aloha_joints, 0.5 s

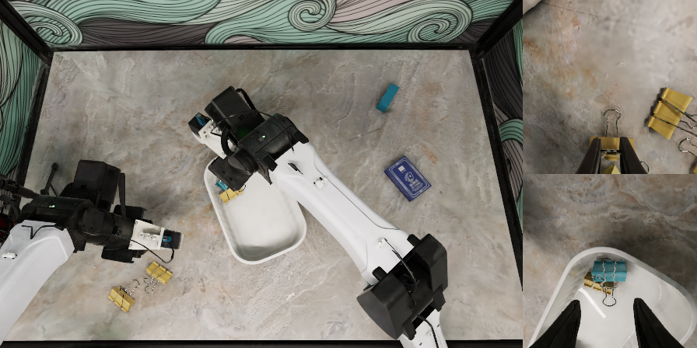R joints 40 133 124 -61 -11 -9, 387 65 106, 15 36 -92, 79 -61 -11, 45. L joints -6 90 54 -54 17 93, 249 229 52, -2 -29 -96, -99 15 -2, 19. Camera 166 -4 753, 30 1 -95, 0 -100 -1
[-0.106, 1.569, 0.944, -0.937, 0.295, 1.615, 0.20, 0.702, 2.324, 2.170, -1.056, -0.184, -0.150, 0.48]

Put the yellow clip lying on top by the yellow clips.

[-0.098, 1.577, 0.938, -0.959, 0.316, 1.631, 0.00, 0.700, 2.328, 2.177, -1.033, -0.172, -0.148, 0.49]
